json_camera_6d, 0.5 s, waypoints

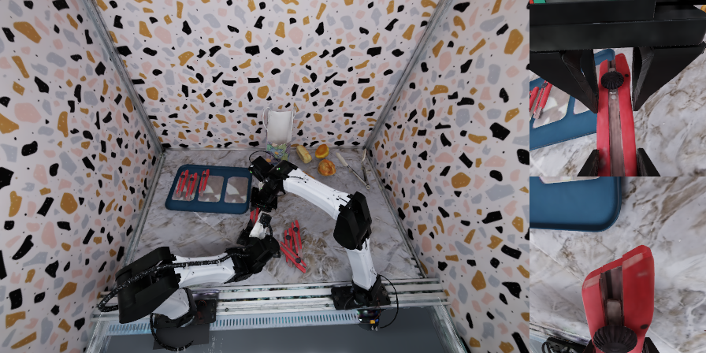R -34 128 846, -39 61 69, 92 32 24, 32. L -42 174 818, -4 -53 85, 90 34 25, 28. Camera 882, 3 -62 -79
{"right": {"position": [-0.034, 0.128, 0.846], "rotation": [0.068, -0.725, 0.686, 0.916, 0.317, 0.245], "gripper": 0.032}, "left": {"position": [-0.042, 0.174, 0.818], "rotation": [0.424, -0.779, -0.463, 0.905, 0.341, 0.254], "gripper": 0.028}}

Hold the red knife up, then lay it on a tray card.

{"right": {"position": [-0.034, 0.129, 0.845], "rotation": [0.069, -0.725, 0.685, 0.919, 0.313, 0.239], "gripper": 0.043}, "left": {"position": [-0.044, 0.175, 0.819], "rotation": [0.423, -0.780, -0.461, 0.905, 0.341, 0.254], "gripper": 0.000}}
